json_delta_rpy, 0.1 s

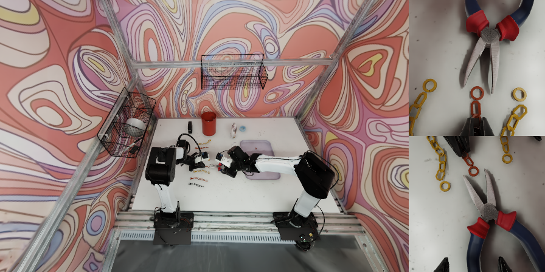R 260 28 47, 25 50 -83, 90 -44 0, 43. L 305 156 15, 5 -71 -71, -100 -8 1, 8. Camera -154 115 880, 63 3 -78, 0 -100 -4

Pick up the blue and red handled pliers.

{"right": {"position": {"x": -0.1, "y": -0.6, "z": -3.1}, "rotation": {"roll": -0.1, "pitch": 0.0, "yaw": 0.1}, "grip": 0.47}, "left": {"grip": 0.05}}
